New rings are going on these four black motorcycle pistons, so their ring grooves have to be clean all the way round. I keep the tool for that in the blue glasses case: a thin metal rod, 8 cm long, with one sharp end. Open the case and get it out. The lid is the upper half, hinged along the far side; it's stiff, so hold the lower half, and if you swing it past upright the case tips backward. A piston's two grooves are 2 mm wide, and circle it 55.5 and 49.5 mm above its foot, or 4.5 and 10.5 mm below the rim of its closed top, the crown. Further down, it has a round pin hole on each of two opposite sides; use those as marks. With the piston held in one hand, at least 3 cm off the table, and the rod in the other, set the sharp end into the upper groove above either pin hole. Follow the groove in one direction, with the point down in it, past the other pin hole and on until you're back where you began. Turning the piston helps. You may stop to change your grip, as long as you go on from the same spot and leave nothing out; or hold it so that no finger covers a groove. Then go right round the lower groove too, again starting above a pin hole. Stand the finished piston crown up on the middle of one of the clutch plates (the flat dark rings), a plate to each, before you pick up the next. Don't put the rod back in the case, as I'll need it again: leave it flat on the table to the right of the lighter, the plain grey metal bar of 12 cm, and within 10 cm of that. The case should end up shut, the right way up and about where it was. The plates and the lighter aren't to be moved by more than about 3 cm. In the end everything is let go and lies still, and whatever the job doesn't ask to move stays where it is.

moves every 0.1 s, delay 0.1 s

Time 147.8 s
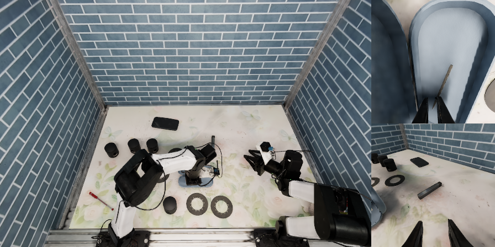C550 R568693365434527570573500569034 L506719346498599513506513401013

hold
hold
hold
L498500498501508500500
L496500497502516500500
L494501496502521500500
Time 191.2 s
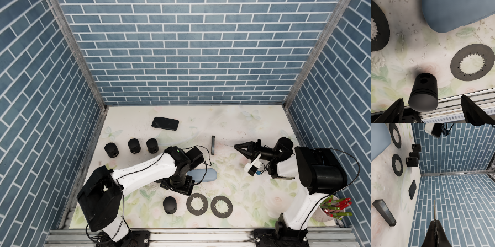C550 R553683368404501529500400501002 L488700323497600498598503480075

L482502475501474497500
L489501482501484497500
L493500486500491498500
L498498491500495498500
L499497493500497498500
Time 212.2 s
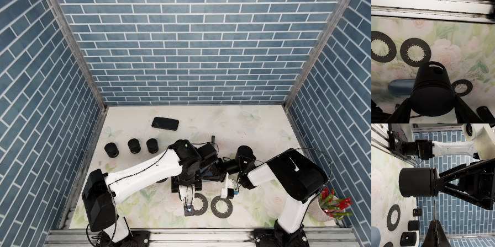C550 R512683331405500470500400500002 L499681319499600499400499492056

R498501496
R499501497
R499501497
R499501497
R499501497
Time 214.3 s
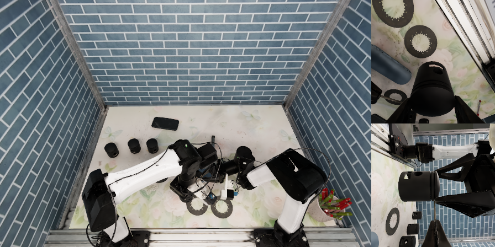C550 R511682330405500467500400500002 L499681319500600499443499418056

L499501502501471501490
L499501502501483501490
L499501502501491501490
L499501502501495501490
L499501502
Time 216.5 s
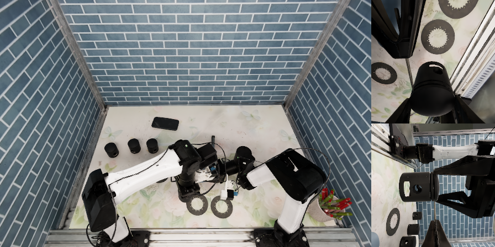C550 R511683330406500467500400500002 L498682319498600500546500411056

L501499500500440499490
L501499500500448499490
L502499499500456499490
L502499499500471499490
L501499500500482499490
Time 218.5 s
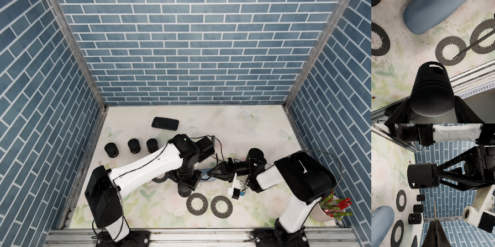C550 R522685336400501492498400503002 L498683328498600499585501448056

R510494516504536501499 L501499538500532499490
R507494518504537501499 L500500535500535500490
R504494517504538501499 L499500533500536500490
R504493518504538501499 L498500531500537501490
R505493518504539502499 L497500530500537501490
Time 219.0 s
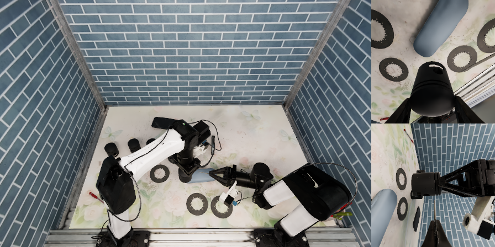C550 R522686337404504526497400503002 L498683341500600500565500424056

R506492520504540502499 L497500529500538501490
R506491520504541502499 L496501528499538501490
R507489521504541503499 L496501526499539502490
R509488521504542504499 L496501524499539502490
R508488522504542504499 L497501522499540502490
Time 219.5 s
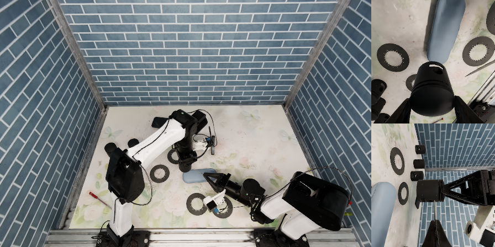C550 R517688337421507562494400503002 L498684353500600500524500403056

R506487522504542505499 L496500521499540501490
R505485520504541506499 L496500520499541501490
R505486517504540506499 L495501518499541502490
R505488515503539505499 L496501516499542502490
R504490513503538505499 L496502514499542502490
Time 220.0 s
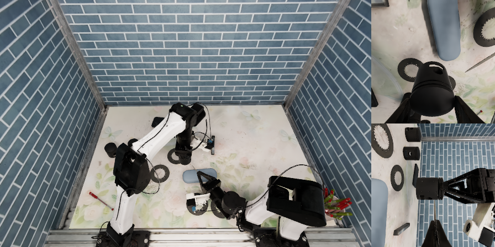C550 R510687340451503587495400501002 L498684362500600501478501402056

R502493514502537504499 L496502513498542502490
R501497514501536502499 L495502512498542502490
R502498516500532501499 L495502510498538502490
R503499516500528500499 L495502507498535502490
R506501516500522499499 L495501504498528502490
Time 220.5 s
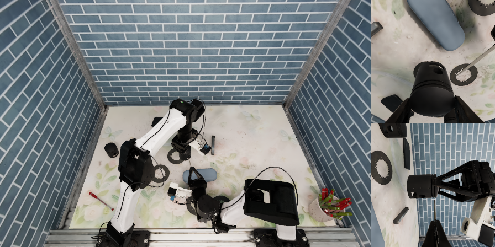C550 R505685345486500599499400500002 L498684367500600501438501422056

R506502516500518499499 L496501503498523501490
R508501514500512499499 L496502502498515501490
R509500514500508500499 L496502501498510501490
R509499511500505500499 L497502501498506501490
R507499507500504501499 L497502500498504501490
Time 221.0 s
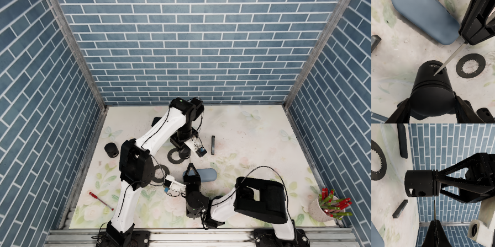C550 R505686349498500600496400500002 L497684367501600501425501434056

R505498505500503501499 L497502500498502501490
R504498504500503502499 L497502500497502501490
R504498504500503502499 L497502500
R504497504500503503499 L498502500
R504497503500502503499 L499501498
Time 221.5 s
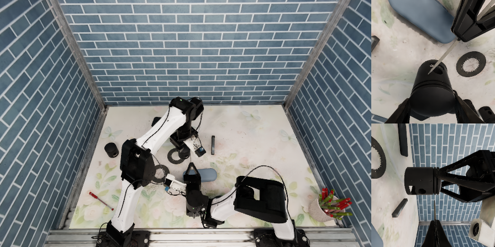C550 R505686349499500600496400500002 L497685368499600500423499436056

R503498502 L501500498
R502498501 L501499499
R501498500
R501498500
R501498500
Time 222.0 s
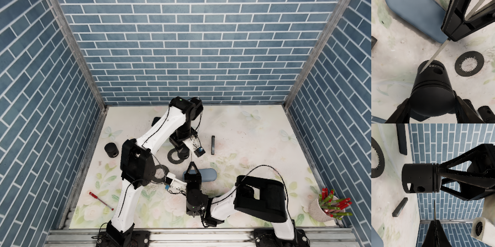C550 R506686350501501600497400501002 L496684368499600499423499436056

R501498500
R501498500
R500498500
R500498499
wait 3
R500498500
R500498500
R498499502500498499499
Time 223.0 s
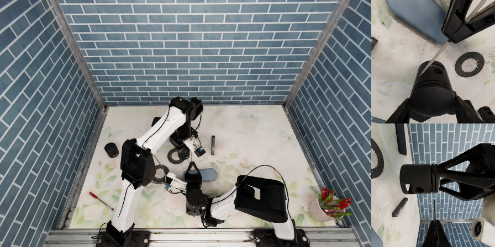C550 R506685350501500600498400500002 L496685368500600498423499436056

R496499504500497499499
R494500505500496499499
R493500506500494499499
R491500506500493499499
R492500505500494499499
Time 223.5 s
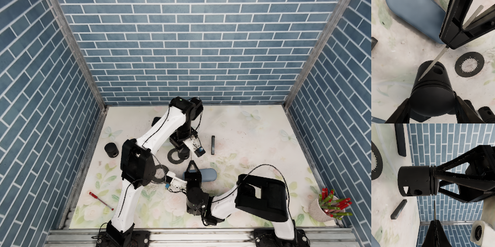C550 R505685352498500600498400500002 L496685368500600498423499436056

R494501503500496499499
R496501501500497499499
R496501500
R497501500
R497501500
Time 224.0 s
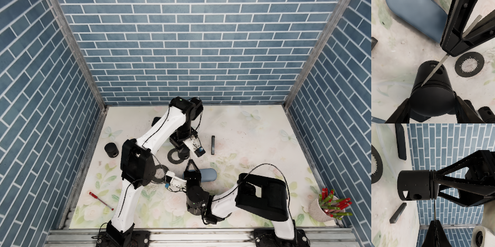C550 R504685352495500600498400500002 L496685368500600498423499436056

R497501500
R497501500
R497501500
R498501500
R498501500
R498501500
R498501500
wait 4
R498502500
R498503501
R498503501
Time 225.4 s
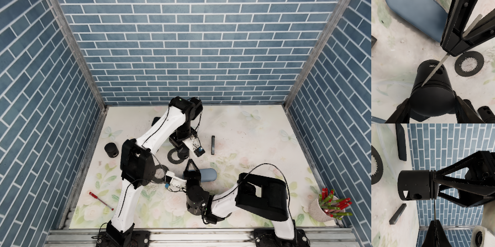C550 R504685352494500600497400500002 L496685368499600499423499436056

R499503500
R499502500
R499501500
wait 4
R499502501500499500499
R498504501
R498504501
R498504501
R500501501
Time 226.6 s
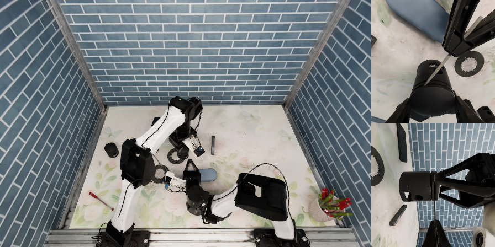C550 R503685353493500600497400500002 L496685368499600498424499436056

R501499501
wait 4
R500499501 L501500500501490500490
R500499502500499501499 L501500499501481501490
L501500499500464501490
L500500499500451501490
R498499499 L501500499500441501490
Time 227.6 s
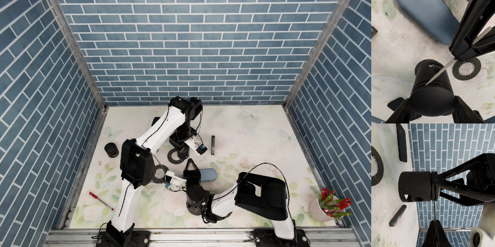C550 R503685353493500600497400500002 L496685368499600498438498422056

L501500500501436500490
L501500500501433500490
L502500501501432500490
L502500501501431500490
L502500501501431500490
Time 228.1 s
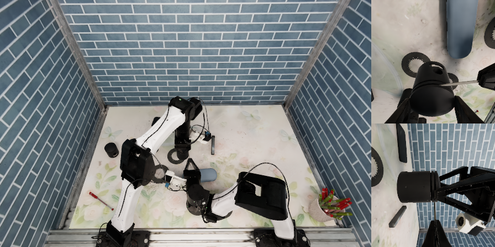C550 R503685354493500600497400500002 L496685367498600498508498400056

L503500502502431500490
L503500502502431500490
L503500503502440500490
R500500499 L503500503502449500490
L502500503502466500490
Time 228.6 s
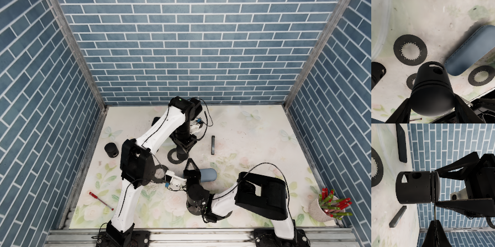C550 R503685354493500600498400500002 L496685367498600496575499434056

L503500504503480500490
L503500504503489500490
L502500504503494500490
L503500504503497500490
L503500504503498500490
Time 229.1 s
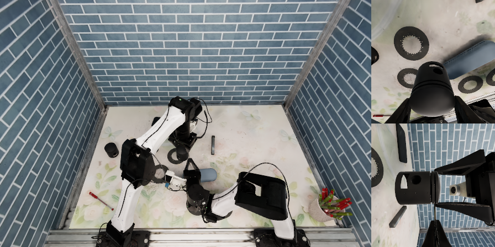C550 R503685354493500600498400500002 L495685366498600496588500452056

L502500504
L502500504
L501500504
L501500503
L500500502
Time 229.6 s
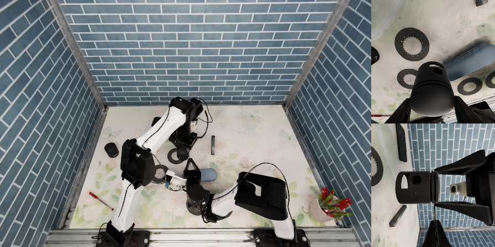C550 R504685354493500600498400500002 L496685367498600498588501453056

hold
hold
hold
R498499500
R498498500
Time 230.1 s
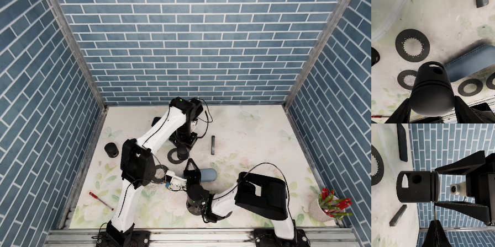C550 R504686354493501600497400501002 L496685367498600498588501453056

R498499500 L500499500500491499490
R497499500501498501499 L500499500500482499490
R497499499 L500498500500464499490
R496498498 L500498500500451499490
R496498497 L500498499500441499490
R496498496 L500498499500436499490
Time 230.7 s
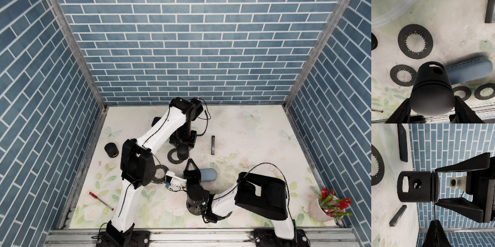C550 R503686353493501600496400500002 L496685368497600498599502490056

R496498496 L500498499500433499490
R497499496 L500498499500432499490
R498499498 L500498498499432499490
R499499500 L499499496498432499490
R502499502 L498499494497431499490
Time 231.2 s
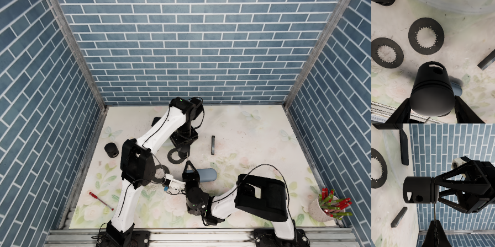C550 R501686350488500599497400500002 L498685370501600501577499564056

R506499504500504501499 L495499493496431501490
R508500505500505501499 L492499493496440502490
R509500505500506501499 L491499492496450503490
R511500506500507500499 L489499492496467504490
R511501506500507500499 L488499492496480504490
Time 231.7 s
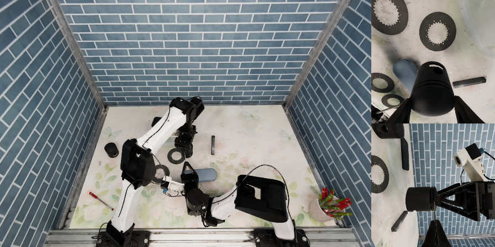C550 R499685350485500599498400500002 L500685370504600502521497598056

R511501506500507500499 L487499491495489505490
R509501505500506499499 L487499491495493505490
R507502504500505499499 L486499491495496505490
R505502504500504499499 L486499490495497505490
R504502504 L487499489495498505490
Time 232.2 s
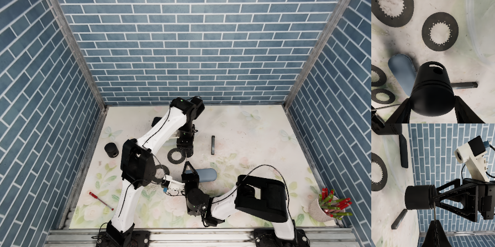C550 R500685350488500599498400500002 L500685371504600503512497599056

R504502503 L488499489495499505490
R504502503 L488499488495500505490
R503501503 L489499488495501505490
R503501503 L490499488495501504490
R503500502 L491499488495501503490
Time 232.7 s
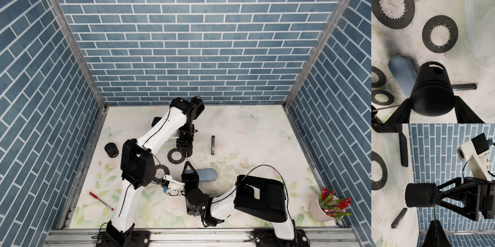C550 R501686350490500600497400500002 L499685370501600502511498599056

L494500491495501502490
R497500499 L497500492496501501490
R494500497500496500499 L500499495
R493500496500495500499 L502499499
R493500496500495500499 L503499501
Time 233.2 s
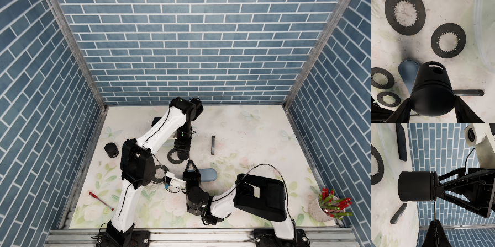C550 R504685352495500600498400500002 L496685367498600497512503599056

R493500496500496500499 L503499502
R494500497500496500499 L503499503
R495500498500496500499 L503499503
R495500498500497500499 L503500503
R496500498 L504500504
R497500498 L505500505
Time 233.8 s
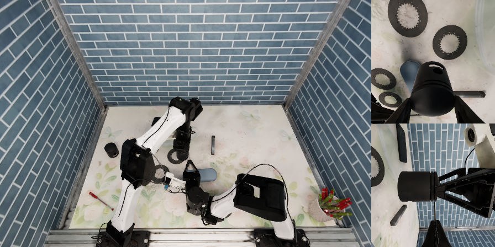C550 R503685352493500600498400500002 L495685367497600496511504599056

R497500498 L505500505502500498490
R498500498 L505500505502500498490
R498500498 L505501505502500498490
L505502505502500498490
L505501505503500498490
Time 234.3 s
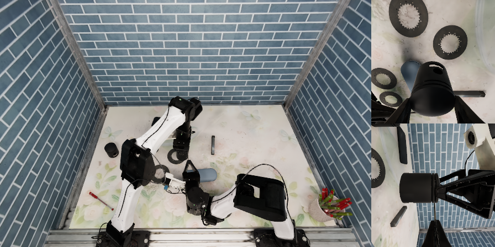C550 R502685351492500600498400500002 L495684367497600496511504599056

R504501496499503500499 L505501505502500498490
R508501492499506500499 L505502505
R511499485499508500499 L504502505
R515497481499511499499 L502501502
R523496490499509499499 L497503501500504501490
R529494501500507499499 L493504501500507503490
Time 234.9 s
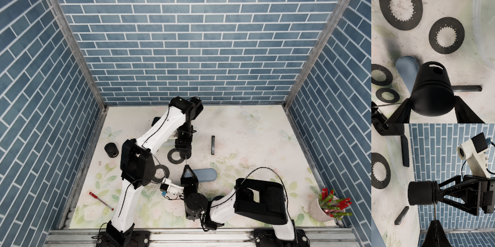C550 R500686344489500599497400500002 L498684368502600499512501599056

R540491513500500500499 L490507502500517503490
R545489520501493501499 L487511503499526504490
R549486524501485502499 L485514505499538504490
R545483524501479504499 L483515508500546503490
R535483519501475505499 L480517511500551503490
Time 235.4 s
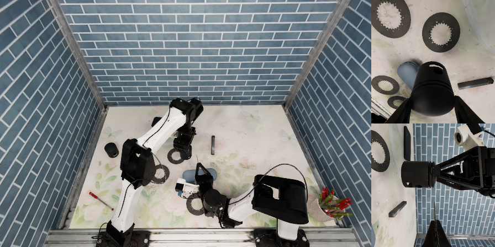C550 R517685350476503597493400501002 L498687369502600499544500590056

R525485515500472505499 L480518512500554503490
R516489509500471504499 L481517512501555503490
R512494505500470503499 L483518511501557503490
R510499502500470501499 L482520511500557503490
R509502501499470500499 L482519512501557503490
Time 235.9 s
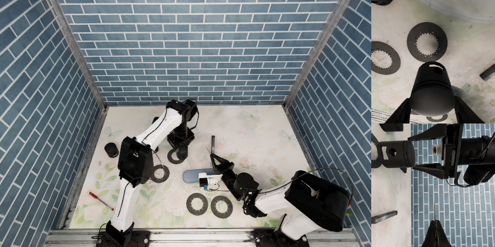C550 R527680356445501584498400500002 L494693373502600498590499544056

R507500498499469500499 L482521513500555503490
R505499494500467500499 L482525511500554504490
R499502488499462500499 L484526510500547504490
R494503484500459500499 L485530508499539504490
R488505481500455500499 L487527507499527504490
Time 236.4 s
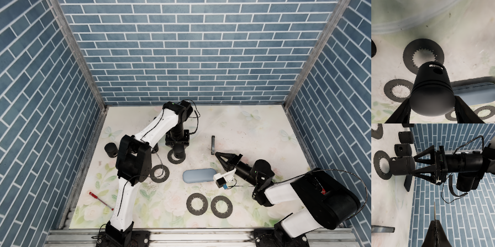C550 R530681357416502555498400501002 L490698376503600500599497485056

R486504478500454500499 L489524506499518504490
R488502478501457501499 L490519504499510504490
R492502479501460501499 L490515503498505504490
R497505484500471500499 L490513502498502504490
R501505490499480500499 L490513501498500504490
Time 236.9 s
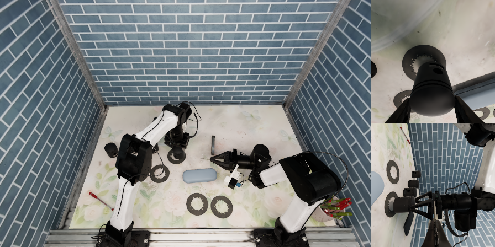C550 R525682350400500506500400499002 L490701377503600500595497470056

R503504497499490500499 L490512501498500504490
R504505504498498499499 L490512501498499504490
R504504509498503499499 L490511500498499504490
R504503512498505499499 L492508500498499503490
R504503513498506499499 L496503500
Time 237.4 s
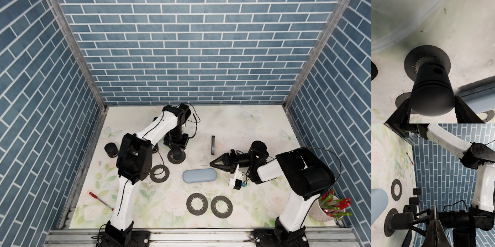C550 R524682345401500488500400499002 L488704378501600499595499470056

R504503514498507499499
R503503513499507499499 L500498499
R501502509499505500499 L501498499
R500501507500504500499 L501498499
R500501504 L501498499
